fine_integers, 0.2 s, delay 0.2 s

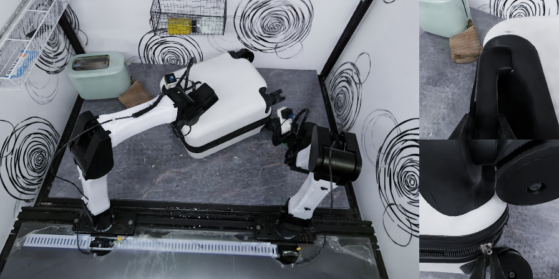R 385 -278 102, 84 49 -24, 51 -86 2, 6. L 369 93 201, 68 39 -62, 47 -88 -4, 29. Camera -176 -43 894, 51 0 -86, 3 -100 2
38475,-27837,10169,-21660,-6162,-17100,617,36875,9274,20128,-25533,-6139,-12179,2908

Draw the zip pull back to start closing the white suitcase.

38565,-26253,9601,-20761,-7096,-16130,76,35259,9142,20632,-25237,-7110,-12098,2242
